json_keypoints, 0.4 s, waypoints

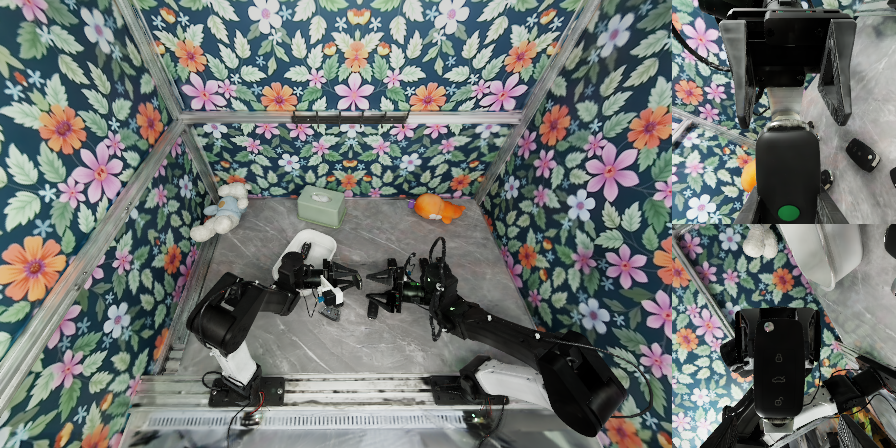R 224 -34 192, 25 95 -18, -52 -3 -86, 58. L 261 11 173, 3 -100 -3, -51 1 -86, 33. Camera -122 67 896, 63 -1 -78, -1 -100 0
{"right": {"points": [193.8, -148.5, 213.7, 244.4, -33.4, 225.3, 203.8, -35.6, 158.2]}, "left": {"points": [256.6, 130.5, 177.1, 247.1, 10.9, 150.6, 274.1, 10.4, 195.8]}}

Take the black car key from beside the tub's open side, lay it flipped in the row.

{"right": {"points": [202.3, -126.7, 211.2, 253.8, -12.2, 225.5, 213.5, -12.9, 157.4]}, "left": {"points": [256.6, 130.5, 177.2, 251.4, 10.8, 157.9, 269.8, 10.5, 188.8]}}
